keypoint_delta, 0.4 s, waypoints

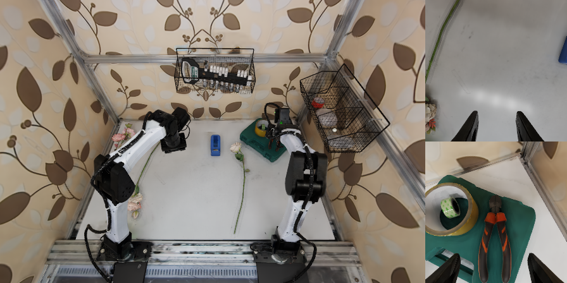R 316 758 643, 24 77 60, 93 0 -38, 73. L -180 716 524, -7 97 23, 97 2 24, 40. Camera 899, -1 78 62, 100 2 0

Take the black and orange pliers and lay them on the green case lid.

R500503500496503500504502497 L500500500504500501495500499
